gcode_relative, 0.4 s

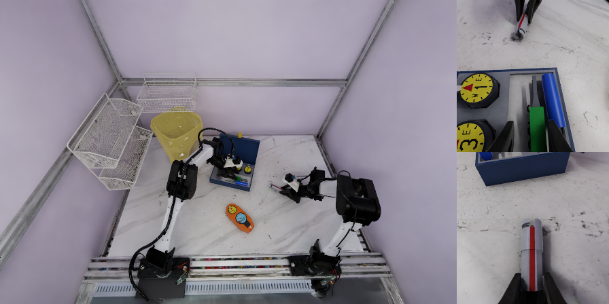R 338 -244 16, 37 71 -60, 88 -48 -2, 20. L 406 0 62, -29 -76 -59, -94 34 2, 28. Camera -128 64 901, 64 -2 -77, -2 -100 2

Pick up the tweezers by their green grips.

T1 G91 G1 X0.0 Y0.0 Z0.0 A0.0 B0.0 C0.0 S0.0
T2 G91 G1 X-1.7 Y2.7 Z1.2 A12.1 B-4.7 C2.2 S28.7
